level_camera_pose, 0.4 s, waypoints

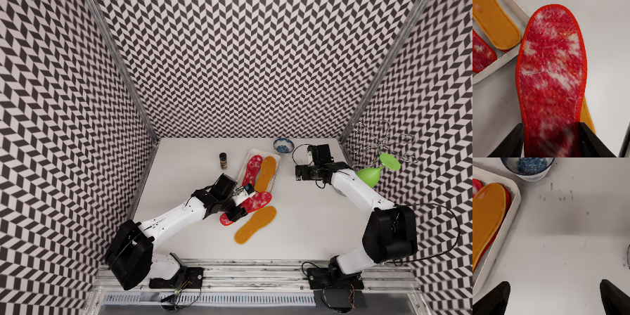R 319 751 513, -1 84 54, 100 -1 3, 90. L 18 773 351, 55 81 23, 48 -8 -88, 57. Camera 889, 0 78 63, 100 1 0
R580688378499584554600499503090 L505693338555581523548492412057

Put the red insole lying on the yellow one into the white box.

R580688378499584554600499503091 L513695375537582544584492446039
